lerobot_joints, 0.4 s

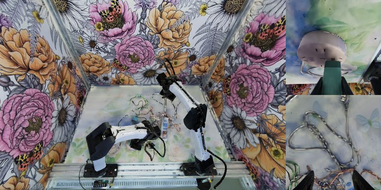R joints 26 132 136 -84 22 63, 453 -158 176, 31 -28 -91, -64 -76 1, 61. L joints -63 102 69 -77 -15 36, 142 112 75, 9 40 -91, -98 21 0, 26. Camera -127 57 887, 64 -2 -76, -1 -100 1
{"right_j1.pos": 25.8, "right_j2.pos": 131.6, "right_j3.pos": 135.7, "right_j4.pos": -84.1, "right_j5.pos": 22.0, "right_j6.pos": 63.2, "right_grip.pos": 66, "left_j1.pos": -63.5, "left_j2.pos": 101.7, "left_j3.pos": 68.9, "left_j4.pos": -76.6, "left_j5.pos": -14.9, "left_j6.pos": 35.8, "left_grip.pos": 28}

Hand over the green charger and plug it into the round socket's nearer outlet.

{"right_j1.pos": 25.8, "right_j2.pos": 131.6, "right_j3.pos": 135.7, "right_j4.pos": -84.1, "right_j5.pos": 22.0, "right_j6.pos": 63.2, "right_grip.pos": 67, "left_j1.pos": -63.4, "left_j2.pos": 103.6, "left_j3.pos": 66.0, "left_j4.pos": -70.6, "left_j5.pos": -12.4, "left_j6.pos": 36.1, "left_grip.pos": 24}
